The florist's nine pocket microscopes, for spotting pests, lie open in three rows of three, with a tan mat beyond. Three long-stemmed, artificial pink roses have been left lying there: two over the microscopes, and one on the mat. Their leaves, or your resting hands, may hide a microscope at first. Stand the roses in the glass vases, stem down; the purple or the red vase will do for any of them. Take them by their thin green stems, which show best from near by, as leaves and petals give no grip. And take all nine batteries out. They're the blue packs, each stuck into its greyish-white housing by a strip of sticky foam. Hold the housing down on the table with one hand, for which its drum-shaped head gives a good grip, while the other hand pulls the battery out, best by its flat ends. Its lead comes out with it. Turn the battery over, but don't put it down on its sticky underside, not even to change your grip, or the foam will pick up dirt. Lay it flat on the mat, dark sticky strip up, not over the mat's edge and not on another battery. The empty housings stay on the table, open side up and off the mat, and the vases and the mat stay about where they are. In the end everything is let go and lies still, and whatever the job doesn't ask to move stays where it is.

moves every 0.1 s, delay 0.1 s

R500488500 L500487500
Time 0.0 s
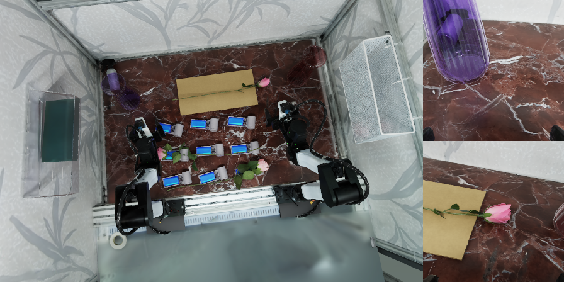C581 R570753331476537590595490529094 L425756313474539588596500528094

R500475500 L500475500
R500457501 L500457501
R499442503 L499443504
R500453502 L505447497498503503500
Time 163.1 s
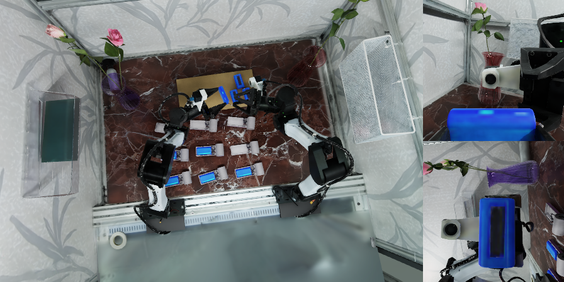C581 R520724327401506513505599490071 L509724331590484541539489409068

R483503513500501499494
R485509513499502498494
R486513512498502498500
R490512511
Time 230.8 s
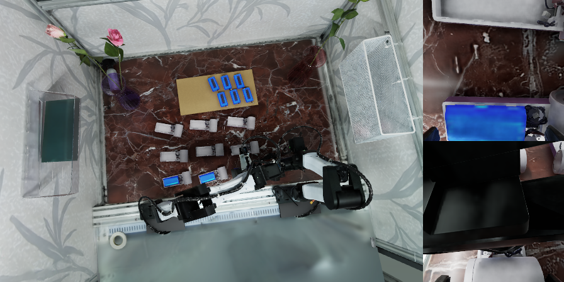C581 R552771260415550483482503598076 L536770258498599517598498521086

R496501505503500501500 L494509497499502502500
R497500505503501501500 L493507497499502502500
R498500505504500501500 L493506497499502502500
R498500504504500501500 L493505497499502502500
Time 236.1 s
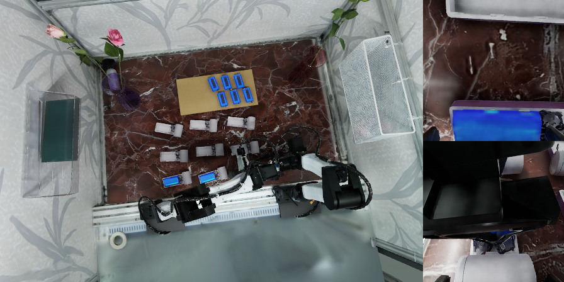C581 R551771261415550485483500598076 L532771257496599516598501519086

R500500500500500500460 L501503501501500500483
R500500501501500500460 L500503500500500501487
R500500501501500500460 L500503500500500501487
R500500501501500500460 L500503500501500501487
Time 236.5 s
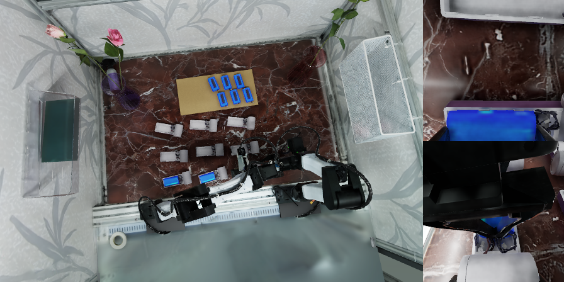C581 R551771261415550485483500598056 L533772257497599516598500519068

L500496500
L500489500
L499481501
L497473501
L492460500
R501502501 L487449500501501499490
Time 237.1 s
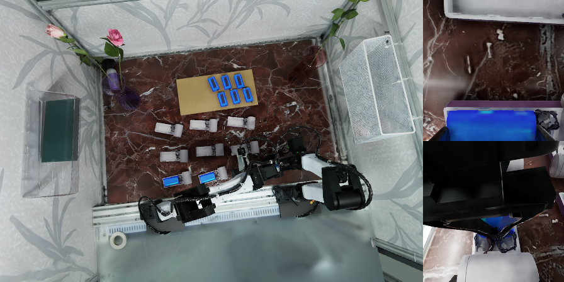C581 R551771261414548485482500598056 L533771257496599516598501519068

R502504501 L488452500
R503506501501500497490 L483448510506504496490
R503505501 L480450521510506494490
L486459525512506492490
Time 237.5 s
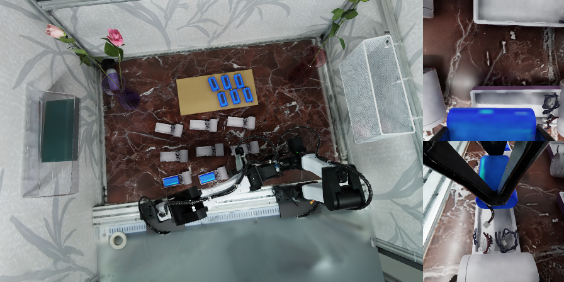C581 R551771261415550485482499598056 L528762257495599516599502517068

R500500500499500500519 L488464533515508490490
R500500499499499500519 L493467539518511487490
R500500499500500500517 L499472533516510488490
R507486502 L501468538518511486490
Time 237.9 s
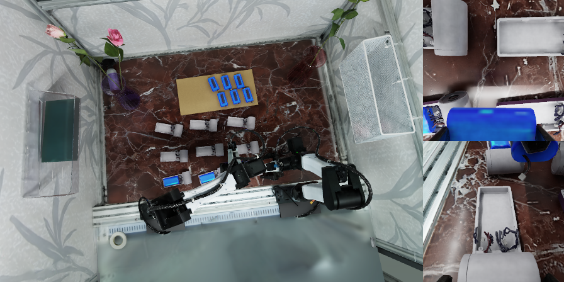C581 R551772261415550485482500598073 L521757263499597523599498511068

R514472504 L504466542520512484490
R513473504 L505469535518510485490
R507469506494500502500 L504465539519510485490
R502468507487502502500 L507463541521511484490
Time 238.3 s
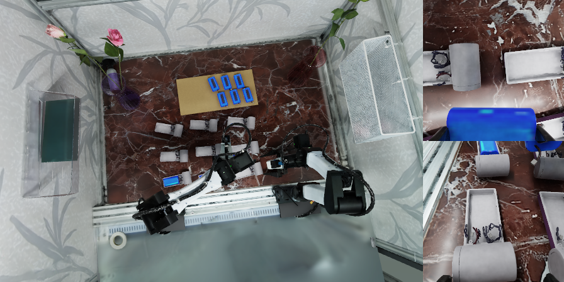C581 R554766265414550489485496599073 L515754272508594533600491501068

R501470509487503501500 L508465537519510485490
R494472517484507502500 L505462540520511484490
R488475521479510503500 L507459541522512482490
R487478522480510503500 L508461537520512483490
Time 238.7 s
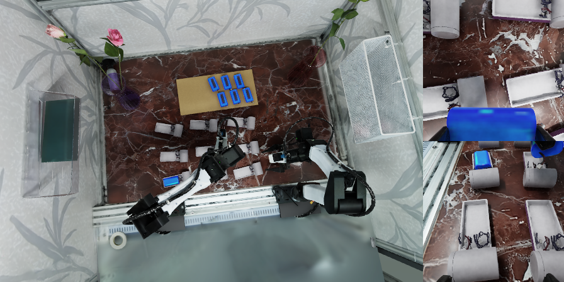C581 R555759270414550487487504599073 L510752281517589543598485492068

R483477527478511505500 L509457539521512482490
R481476530477513506500 L511454542523514481490
R482477528481511506500 L511456537521513482490
R481475533481512507500 L509453539523513482490
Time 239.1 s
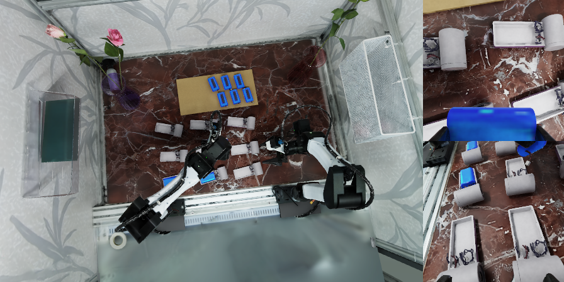C581 R551755278413547486496522597073 L506750289528582549596478482068

R479474536480513507500 L510449541525515481490
R481476532483511507500 L510450537524513482490
R480474534482511508500 L509446539525514482490
R480473537481512509500 L510443541527515482490
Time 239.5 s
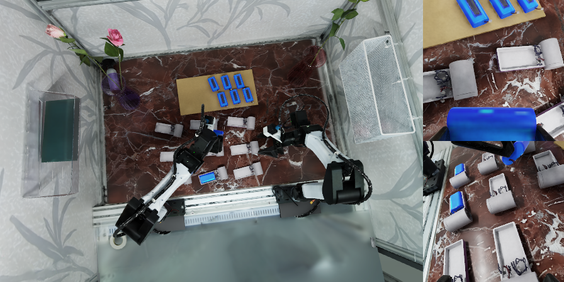C581 R547750288410543489506538592073 L502748298538575555592473473068

R481475533483510508500 L510444537526514483490
R480473535483510509500 L507444539527514483490
R479472537481510509500 L507446538527516483490
R481474533484508509500 L507449535525514484490
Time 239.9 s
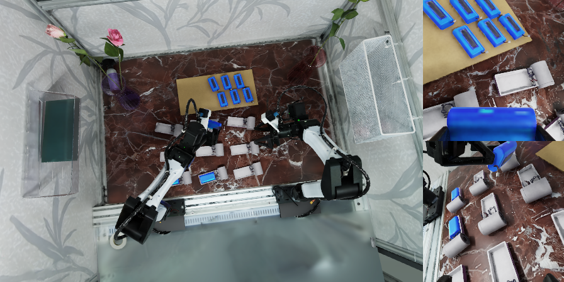C581 R542746297408538492515553583073 L499743307550563560587468462068

R480472535484509509500 L506451536526515485490
R479471537483509510500 L507450535528516485490
R481472533485507509500 L507450531527515486490
R480470536485507510500 L508448530528515486490
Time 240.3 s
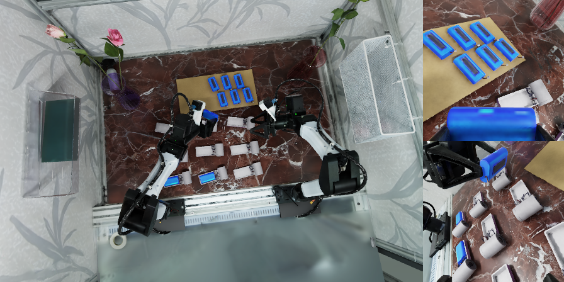C581 R538742305406533495520567572073 L496740315559553561581465453068

R479468538483508510500 L513445527530516485490
R481471533486506509500 L514446524529515486490
R480470531485507510500 L516445524531515486490
R479469529483507511500 L518442523534516485490
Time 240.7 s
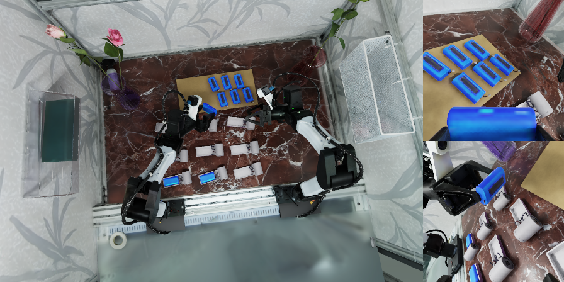C581 R533737317404527500523581554073 L495740322569540560572463442068

R478469527481508512500 L521441523537517484490
R478469524480508512500 L523440521538518483490
R480468520480509512500 L526437517539518483490
R481470516480509512500 L527435513540517482490
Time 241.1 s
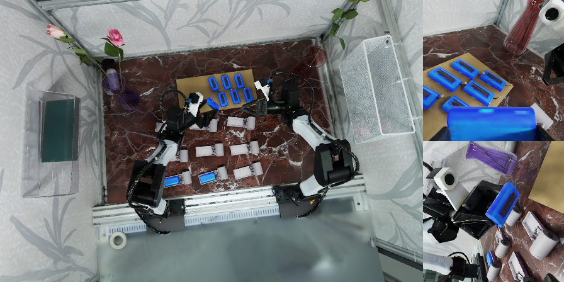C581 R529734323402521503520591535073 L499740327578526557563465430068

R486477512486507509500 L520437507535513485490
R489483508487506508500 L519440502532512487490
R491486507489506507500 L518443499530511488490
R491487505490505506500 L519447500529511489490
